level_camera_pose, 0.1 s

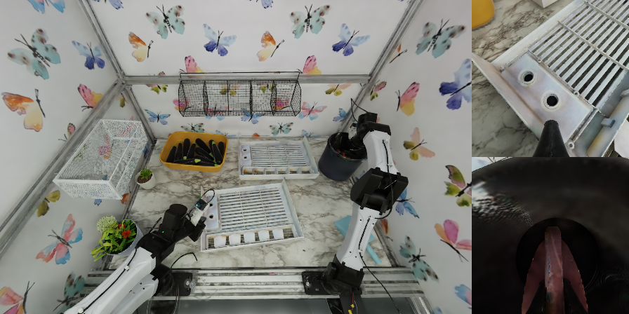R 536 660 579, 13 91 39, 94 0 -34, 17. L -135 731 266, 46 69 56, 78 0 -63, 0. Camera 802, 0 77 63, 100 0 0
R634665395513591539594500466017 L466683316546569556578500437000

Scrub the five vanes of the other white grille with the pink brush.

R634666395514591538594500466000 L465684316544571555578500438000
